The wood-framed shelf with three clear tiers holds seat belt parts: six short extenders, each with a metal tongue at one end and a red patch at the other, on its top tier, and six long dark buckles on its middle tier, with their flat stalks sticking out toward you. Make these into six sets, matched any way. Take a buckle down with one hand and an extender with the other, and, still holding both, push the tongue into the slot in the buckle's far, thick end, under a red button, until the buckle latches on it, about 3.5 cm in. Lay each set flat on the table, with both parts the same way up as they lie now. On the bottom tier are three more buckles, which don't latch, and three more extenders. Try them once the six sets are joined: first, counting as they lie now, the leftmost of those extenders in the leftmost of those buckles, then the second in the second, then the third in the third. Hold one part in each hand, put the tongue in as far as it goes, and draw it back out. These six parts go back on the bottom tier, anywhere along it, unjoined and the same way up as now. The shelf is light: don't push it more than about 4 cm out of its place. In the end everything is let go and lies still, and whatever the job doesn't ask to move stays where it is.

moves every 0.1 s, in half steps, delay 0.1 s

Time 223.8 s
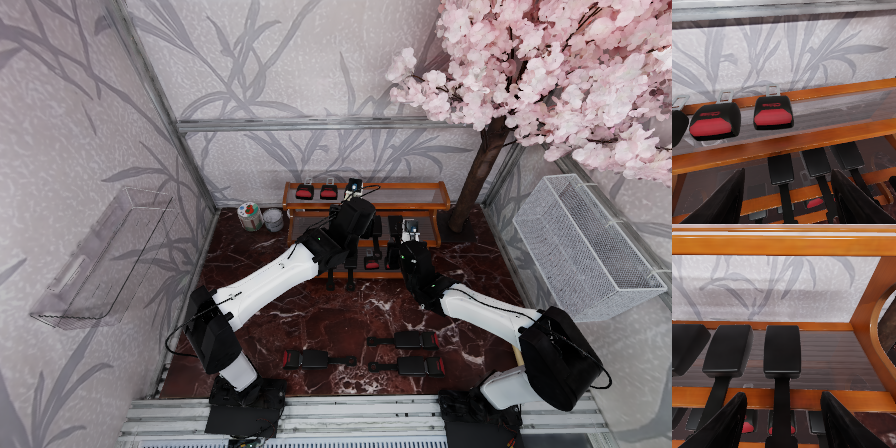C551 R549679380497537593600500503063 L511645385513542590599503484068

L505494555496476502500
L491502526496486502500
L483498513498490503500
L476500505498492503500
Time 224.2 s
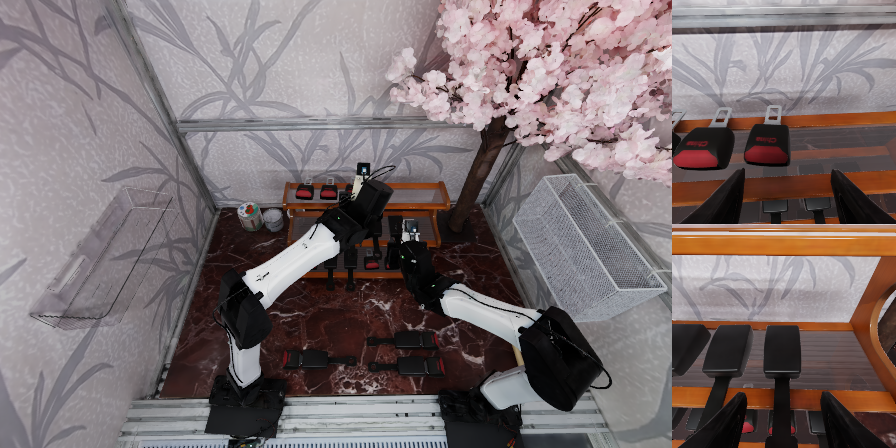C551 R549679380497537593600500503063 L515643394504542591600502494068

L476502505496492505500
L478500504498492503500
L479500505498494503500
L482502504498494503500
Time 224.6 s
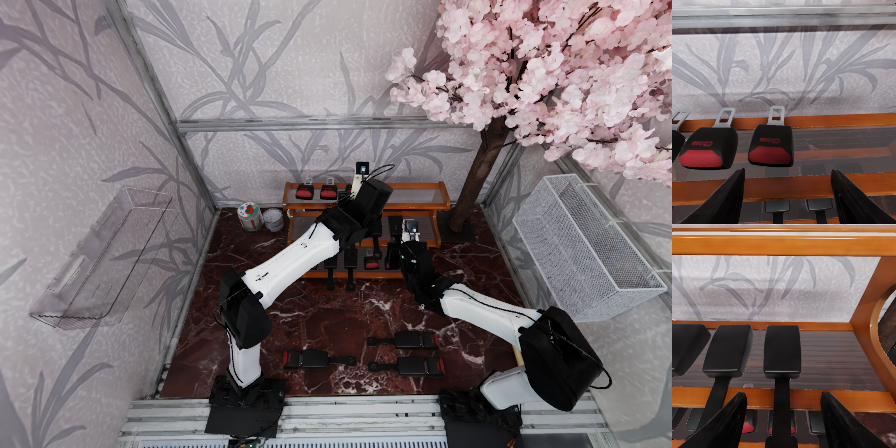C551 R549679380497537593600500503063 L514643394503543590600502496068

L489504502
L496502499
hold
hold
